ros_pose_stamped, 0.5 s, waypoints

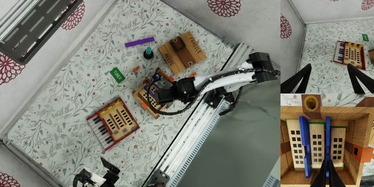R 218 -106 86, 25 -4 -97, -16 -99 0, 6. L 270 330 227, 76 -7 -64, -10 -100 -1, 88. Camera 219 106 985, 11 -15 -98, -81 -59 0
right_pose: {position: {x: 0.2183, y: -0.1062, z: 0.0861}, orientation: {x: 0.988, y: -0.082, z: 0.127, w: 0.010}}
right_gripper: {position: 0.0055}
left_pose: {position: {x: 0.2698, y: 0.3300, z: 0.2270}, orientation: {x: 0.905, y: -0.046, z: 0.422, w: 0.018}}
left_gripper: {position: 0.0884}

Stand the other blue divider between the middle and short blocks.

right_pose: {position: {x: 0.2199, y: -0.1084, z: 0.1033}, orientation: {x: 0.989, y: -0.079, z: 0.127, w: 0.011}}
right_gripper: {position: 0.0200}
left_gripper: {position: 0.0894}
